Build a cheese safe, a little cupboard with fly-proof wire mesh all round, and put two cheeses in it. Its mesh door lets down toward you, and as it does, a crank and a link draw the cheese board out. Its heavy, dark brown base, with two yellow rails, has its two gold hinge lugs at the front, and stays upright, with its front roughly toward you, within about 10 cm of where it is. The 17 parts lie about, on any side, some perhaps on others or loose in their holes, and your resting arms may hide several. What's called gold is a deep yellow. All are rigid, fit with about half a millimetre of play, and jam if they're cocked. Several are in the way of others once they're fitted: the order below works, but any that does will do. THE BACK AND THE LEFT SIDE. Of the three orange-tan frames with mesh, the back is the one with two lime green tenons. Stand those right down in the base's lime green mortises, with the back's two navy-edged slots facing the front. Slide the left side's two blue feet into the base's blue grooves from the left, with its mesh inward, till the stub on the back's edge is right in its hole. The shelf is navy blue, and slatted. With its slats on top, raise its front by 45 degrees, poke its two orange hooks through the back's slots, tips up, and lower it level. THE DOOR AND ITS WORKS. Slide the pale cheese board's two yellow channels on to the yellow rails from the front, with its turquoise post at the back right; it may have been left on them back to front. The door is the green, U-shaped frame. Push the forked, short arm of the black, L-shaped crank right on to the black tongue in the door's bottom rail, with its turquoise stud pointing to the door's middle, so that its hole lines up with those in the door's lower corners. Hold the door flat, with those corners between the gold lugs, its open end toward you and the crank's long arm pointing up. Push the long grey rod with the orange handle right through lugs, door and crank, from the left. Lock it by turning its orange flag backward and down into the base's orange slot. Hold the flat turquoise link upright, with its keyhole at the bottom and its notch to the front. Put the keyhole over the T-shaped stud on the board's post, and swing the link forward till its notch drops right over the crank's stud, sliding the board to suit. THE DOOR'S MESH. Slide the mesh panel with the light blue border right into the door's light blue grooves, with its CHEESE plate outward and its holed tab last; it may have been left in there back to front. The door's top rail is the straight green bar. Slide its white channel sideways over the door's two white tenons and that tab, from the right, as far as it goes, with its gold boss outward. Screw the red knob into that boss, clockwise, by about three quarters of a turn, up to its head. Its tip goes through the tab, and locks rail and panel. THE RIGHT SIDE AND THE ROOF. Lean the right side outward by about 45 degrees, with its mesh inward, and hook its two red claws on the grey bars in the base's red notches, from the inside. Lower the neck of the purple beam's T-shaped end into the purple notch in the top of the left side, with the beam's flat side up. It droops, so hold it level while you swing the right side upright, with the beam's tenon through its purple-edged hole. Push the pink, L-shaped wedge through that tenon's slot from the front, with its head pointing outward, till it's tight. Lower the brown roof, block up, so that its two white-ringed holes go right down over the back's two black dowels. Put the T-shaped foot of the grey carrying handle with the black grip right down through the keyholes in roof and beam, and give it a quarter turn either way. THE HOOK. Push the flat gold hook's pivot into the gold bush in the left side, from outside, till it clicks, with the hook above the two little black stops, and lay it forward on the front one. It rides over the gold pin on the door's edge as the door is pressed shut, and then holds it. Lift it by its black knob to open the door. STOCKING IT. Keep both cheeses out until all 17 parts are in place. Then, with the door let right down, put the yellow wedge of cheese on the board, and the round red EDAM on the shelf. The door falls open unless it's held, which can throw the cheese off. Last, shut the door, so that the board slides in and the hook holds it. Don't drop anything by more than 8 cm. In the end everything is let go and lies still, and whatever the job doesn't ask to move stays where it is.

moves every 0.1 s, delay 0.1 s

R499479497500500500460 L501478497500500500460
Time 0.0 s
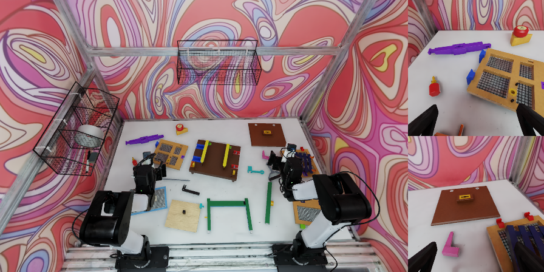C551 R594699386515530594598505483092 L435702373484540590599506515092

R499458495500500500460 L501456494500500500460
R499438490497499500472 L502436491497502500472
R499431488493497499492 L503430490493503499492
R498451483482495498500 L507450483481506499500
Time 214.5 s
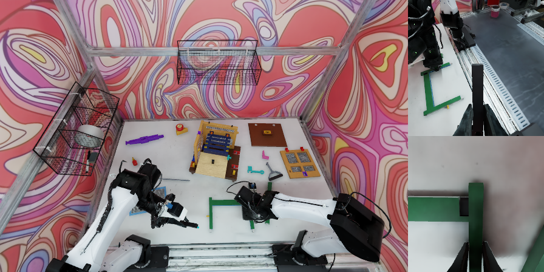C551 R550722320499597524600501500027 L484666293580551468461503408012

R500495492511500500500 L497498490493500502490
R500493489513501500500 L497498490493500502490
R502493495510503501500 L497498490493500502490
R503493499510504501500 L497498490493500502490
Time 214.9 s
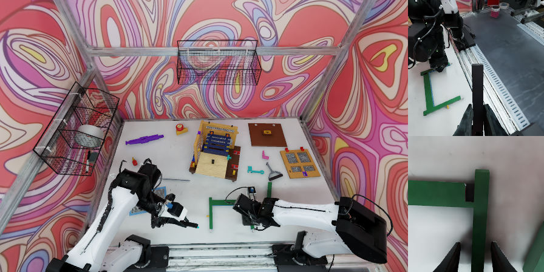C551 R549722317500595532600499503036 L485666293580551468461503408012

R504493499510504501500 L497498490493500502490
R503493495511503501500 L497498490493500502490
R502492496512503501500 L497498490493500503490
R503492497512504501500 L497498490493500502490
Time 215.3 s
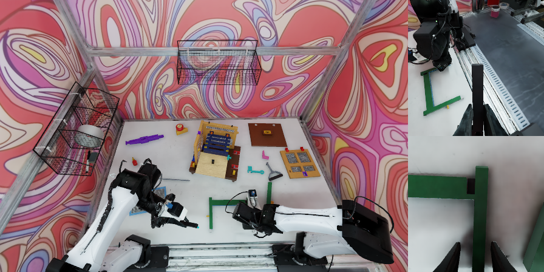C551 R549721315500592539600499503036 L485666293580551468461503408012

R505494500509504501500 L497498490494500502490
R505495502506504502500 L496498490494500502490
R505496504504503501500 L497498490494500502490
R504496503502502501500 L497498490493500502490
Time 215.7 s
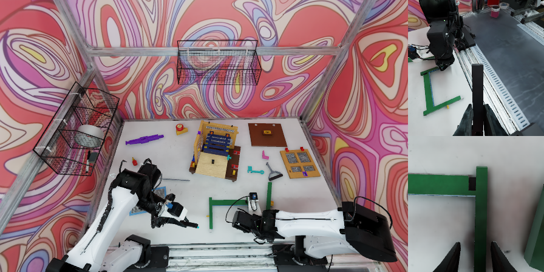C551 R548720314500589546600500501036 L485666293580551468461503408012

R503497502 L497498490493500502490
R503497502 L497498490493500502490
R503498501 L497498490493500502490
R503499501 L497498490493500502490
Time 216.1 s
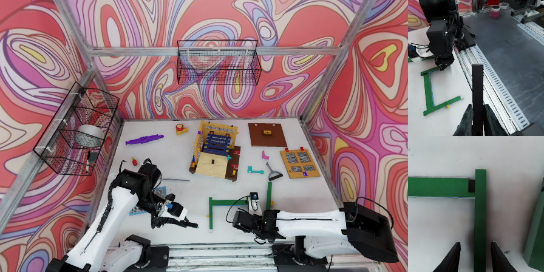C551 R548719315499588547600501500036 L485666293580551468461503408012

R503500500 L497498490493500502490
R502500500 L497498490493500502490
L497498490493500502490
L497498490493500502490
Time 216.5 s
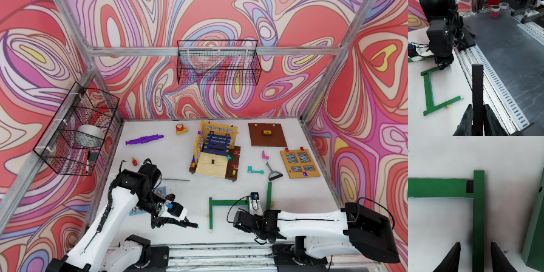C551 R549719315500588547600500500036 L485666293580551468461503408012

L497498490493500502490
L497498490493501502490
L497498490493500502490
L497498490493500502490
L497498490493500503490
L497498490493500502490
L497498490493500502490
L497498490494500502490
L497498490494501502490
L497498490493500502490
L497498491493500502490
L497498490493500503490
L497498490493500502490
R501501501501501500500 L497498491493500502490
R503503502 L497498491493500502490
R503506504 L497498490493500502490
R502508505 L497498490493500502490
R501510505 L497498490493500502490
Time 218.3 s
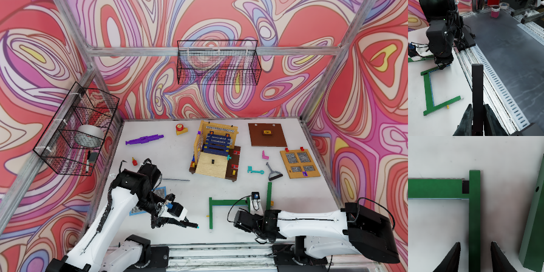C551 R550720315501588547600500498036 L484666293580551468461503408012

R499509504 L497498490493500502490
R499507503 L497498490493500502490
R498504501 L497498490493500502490
R499503501 L497498490493500502490
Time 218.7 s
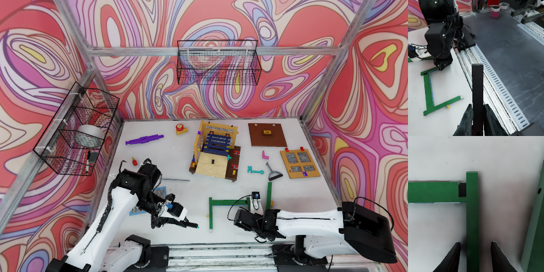C551 R550721316501588548600500498036 L484666293580551468461503408012

R500504500 L497498490493500502490
R500504500 L497498490493501502490
R500503500 L497498490493501502490
L497498490493500502490
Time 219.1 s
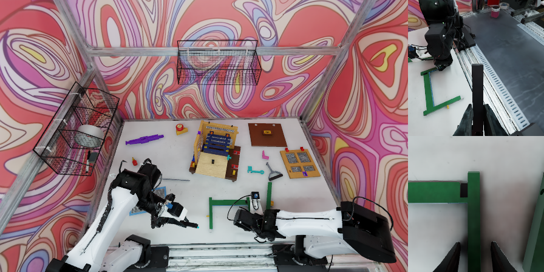C551 R550722316501588548600500498036 L485666293580551468461503408012

L496498490494500502490
L496498490494500502490
L497498490494500502490
L497498489494501502490
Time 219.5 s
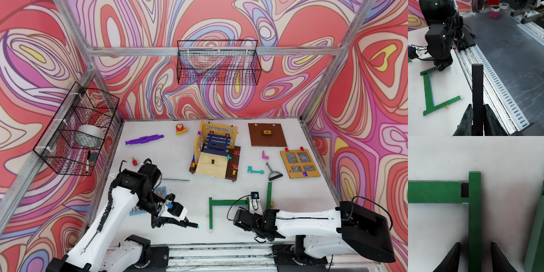C551 R550722316500588548600500499036 L485666293580551468461503408012

L497498490494500502490
L496498490493500502490
L497498490493500502490
L497498490493500503490
L497499490493500503490
L497498491493500503490
L497498491493500502490
L497498491493500502490
L497499490493500502490
L497499490493500503490
L497499490493500502490
L497499490493500502490
L497499490493500502490
L497499490493500502490
R500500500500500501464 L497499490493500502490
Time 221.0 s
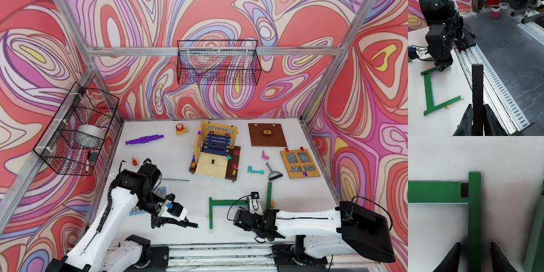C551 R550722316501588548600500499036 L485666293580551468462503408012

R500500500500500501464 L497499490493500502490
R500500500500500501486 L497499491493500502490
R500500500500500501488 L497499491493500502490
R500500499500500500488 L497499490493500502490
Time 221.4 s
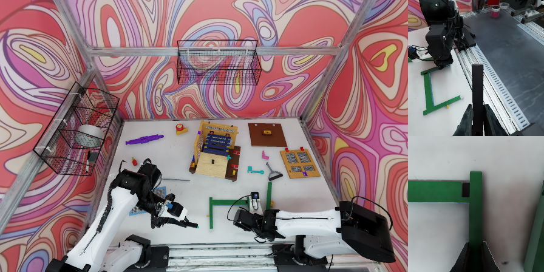C551 R550722316500588548600500499014 L485666293580551468462503408012

R501500499500500500488 L497499490493500502490
R501496500 L497499490493500502490
R500492500 L497499490493500502490
R499483500 L497499490493500502490
R498475501 L497499490493500502490
R495465502 L497499490493500502490
R493458503 L497499490493500502490
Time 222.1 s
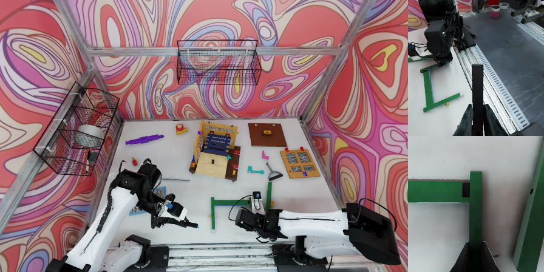C551 R552718316502588548600499499014 L484666293580551468462503408012

R495468502 L497498490494500502490
R498481501 L497498491494500502490
R501492500 L497498491494500502490
R499493501 L497498491494500502490
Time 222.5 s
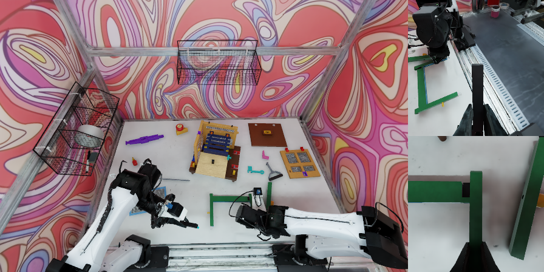C551 R551711316501588548600500499014 L484666293580551468462503408012

R495493502 L497498491494501502490
R493492503 L497498491494501502490
R493493503501500503490 L497498491494500502490
R494494503 L497498491493500502490
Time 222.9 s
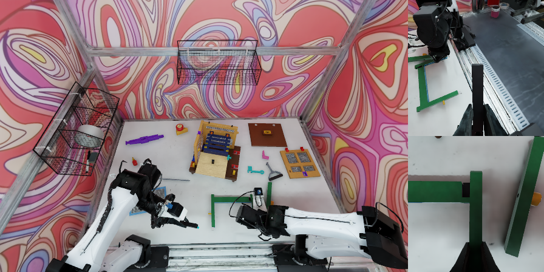C551 R551711316502588547600498499014 L484666293580551468462503408012

R497497502 L497498491493500502490
R498498501 L497498490493500502490
R498499501 L497498490494501502490
R498499501 L497498490493501502490
L497498490493500502490
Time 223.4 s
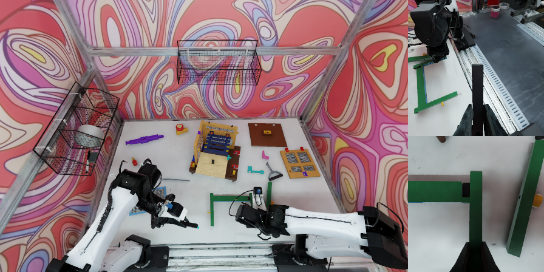C551 R551710316501588548600500499014 L484666293580551468461503408012

L497498490493500502490
L497497490494500502490
L497497490493500502490
L497497490493500502490
L497497490493500502490
L497498490493500502490
L497498490493500502490
L497497490493500502490
L497498490493500502490
L497498490493500502490
L497497490493500502490
L497497490493500502490
R497498499499496499490 L501493477493500503490
R495496499497491498490 L505489463493501503490
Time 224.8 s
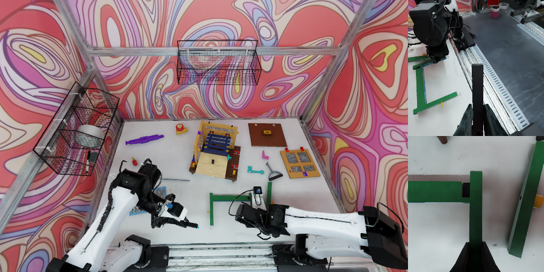C551 R550710317500588548600500500014 L485666293580551468461502408012

R492494499495487497490 L509485453494501504490
R494496498495489497490 L508490471495498503490
R494496496495487497490 L516494484498495502490
R495497494494486496490 L526497494502493501490
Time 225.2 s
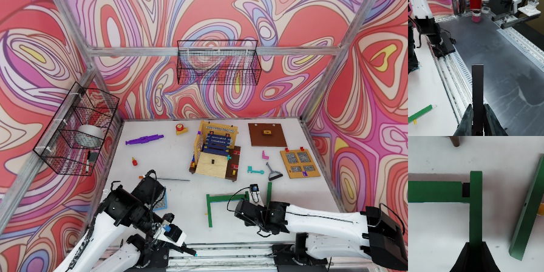C551 R547707318497588547600499508014 L484661274575551458455493411011

R494496494493484495490 L532494488506494498490
R495497494494487497490 L533490504508490494490
R493497494494484496490 L550492518505486490490
R492497493493480496490 L564497526503486486490
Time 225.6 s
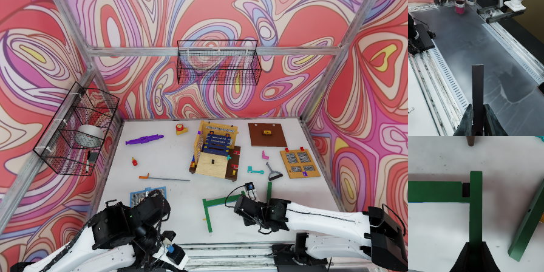C551 R545705318494590543598497521014 L483663262566557451450485415012

R493496494493483497490 L558495522505490484490
R492496494494483497490 L549493535506491481490
R493498492494483497490 L540490549507492478490
R492497492494482497490 L533495556506495477490
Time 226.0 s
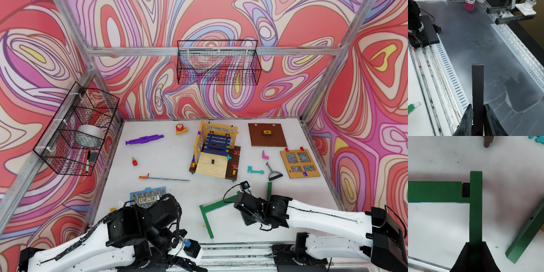C551 R543703318489592539594496535014 L491669266568557454459478412012

R494499493494486498490 L527494540508502478490
R492497493494483498490 L521490521511506479490
R490496492494479498490 L518485510513507480490
R487494492494475498490 L517484510513505482490
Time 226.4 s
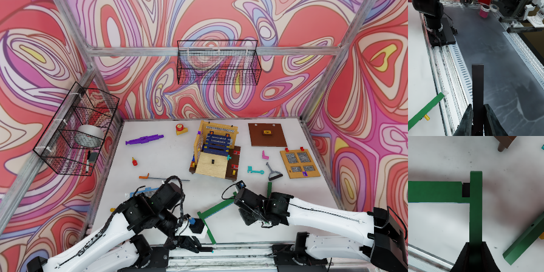C551 R541701317485593535587496548014 L494672276573553456464474410012

R485494492494472498490 L518486512512503484490
R485494492494471499490 L518487513512502485490
R485495491494470499490 L518487514512502485490
R484494490495470500490 L518487514512501485490
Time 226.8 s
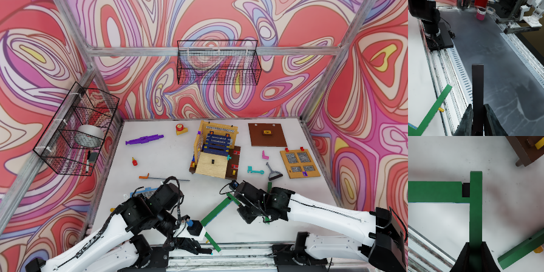C551 R537697318479593529574496567014 L494670275573551455461477411012

R483494489496470501490 L517488514511501486490
R483494489496470501490 L516490513510500488490
R484494490497470502490 L514490512509500490490
R483494490498470503490 L512491510508500492490
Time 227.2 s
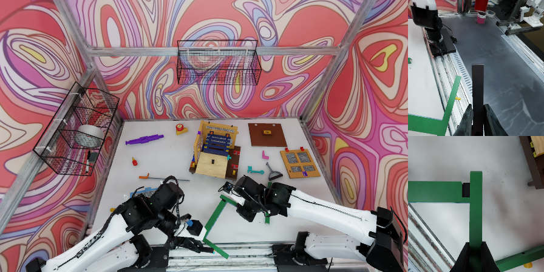C551 R533694317472593523554496584014 L496669276576548456459483411012

R483493489498469504490 L509493508506500493490
R482493489499469504490 L508494507505500495490
R481491489499470505490 L506496505504500496490
R481492489500470506490 L503497503502500498490
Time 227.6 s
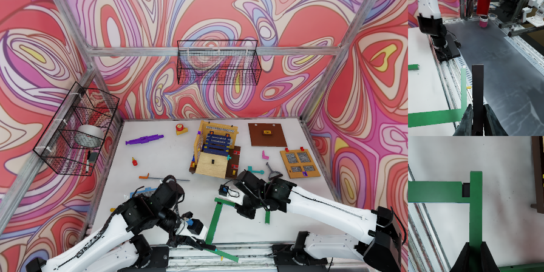C551 R529690317464592516527494596014 L498668278578546458458490410012

R482492489500470506490 L501498502
R482492489501470507490
R480491489501470508490
R480490489502470509490
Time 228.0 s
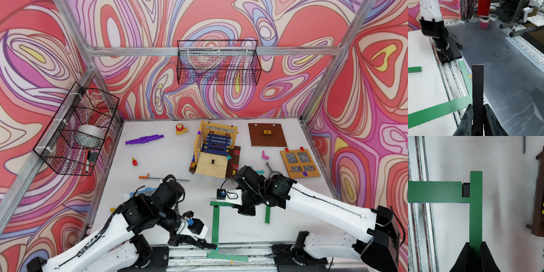C551 R526688317458590511506491599014 L499668279578546458457491410012

R479489490502471510490
R479489490503471510490
R478489490504471511490
R478489489504471511490
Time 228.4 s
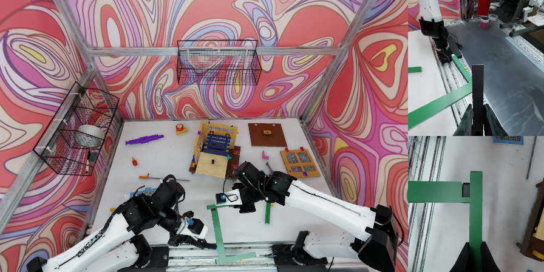C551 R523685317451587505482484597014 L499668279578546458457491410012

R479488489505471512490
R479488490505472512490
R479487490506472512490
R479488489506473513490
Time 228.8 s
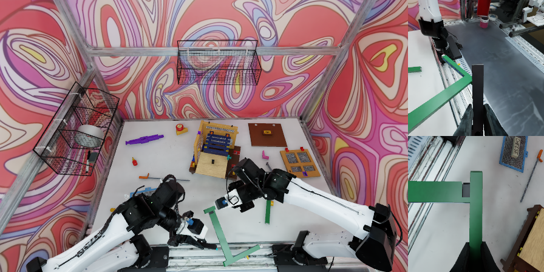C551 R519682317444583500461474588014 L499668278578546458457491410012

R479488489506473513490
R480488489507473513490
R480487490507474513490
R481487490508474514490
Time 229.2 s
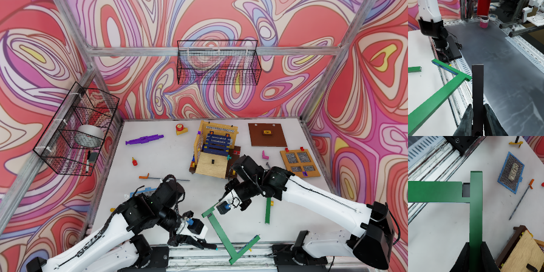C551 R514679316438578495445461574014 L499668278578546458457491410012

R481487489508474514490
R485490489504480511490
R486490490504482511490
R487491490503483511490
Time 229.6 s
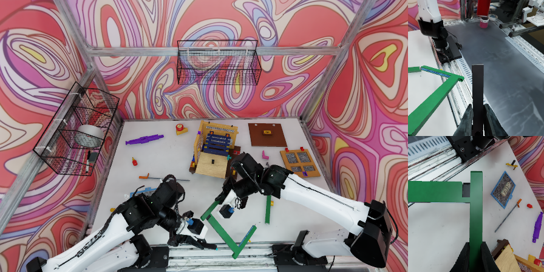C551 R511676316432573491437448557014 L499668278578546458457491410012

R487491490504483510490
R486492490504483510490
R486491490504483510490
R487491490504483511490
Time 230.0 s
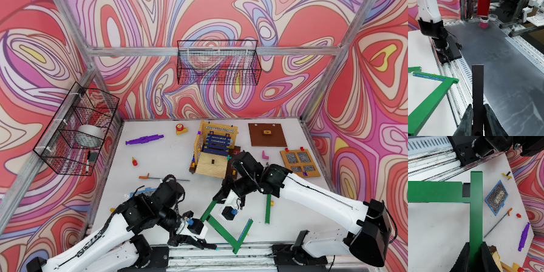C551 R509674316429569489434439544014 L499668278578546458457491410012

R489493490502486509490
R491495490499490507490
R493497491497492505490
R494498491495494504490
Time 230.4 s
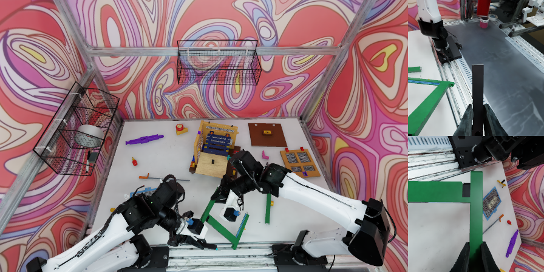C551 R507672316426566487434433534014 L499668278578546458457491410012

R495499491495495503490
R495499491494495503490
R496498492495496503490
R497498493496497502490
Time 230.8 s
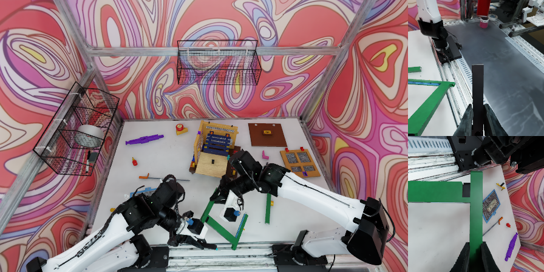C551 R506672315425565484434432533014 L499668278578546458457491410012

R499498496498498501490
R500499498
hold
hold
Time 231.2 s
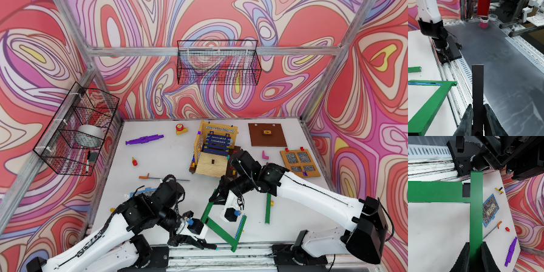C551 R505671314424562480435432533014 L499668278578546458457491410012

R501502500
R501502500
R501502499
R501501499
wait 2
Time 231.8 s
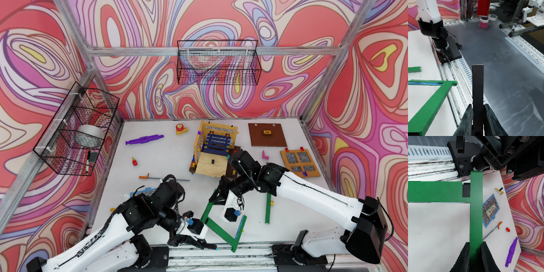C551 R505672314425563480435432534014 L499668278578546458457491410012

hold
hold
hold
L502499505501500500490
L504499510502500500490
